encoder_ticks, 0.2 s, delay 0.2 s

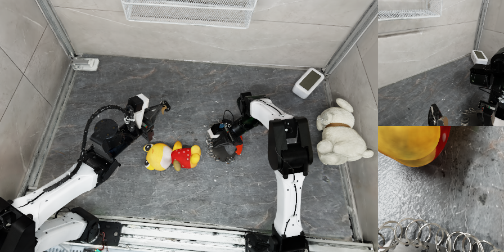R joints 14 135 95 -64 -48 -108, 352 -95 21, -32 69 -65, 91 42 -1, 22. L joints -25 68 32 34 12 1, 343 104 261, 79 -61 -6, -61 -79 1, 2. Camera -47 -12 924, 46 2 -89, 8 -100 1
2205,3582,3131,1319,1503,823,22,1762,2826,2409,2436,2189,2058,2

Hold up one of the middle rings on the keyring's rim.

2212,3569,3105,1341,1497,827,13,1762,2826,2409,2436,2189,2058,0
